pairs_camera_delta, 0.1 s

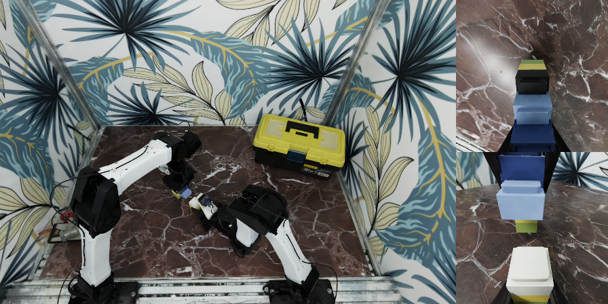R -118 209 921, -76 -33 56, 63 -60 49, 31. L -166 133 878, -2 64 77, 64 -59 50, 31. Camera 881, 1 -62 -78

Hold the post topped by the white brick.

R: rotation rx=-0.1 ry=+0.1 rz=-0.1 grip=-31 | L: position x=+5 y=+8 z=+2 rotation rx=+0.5 ry=-0.6 rz=-0.4 grip=-31
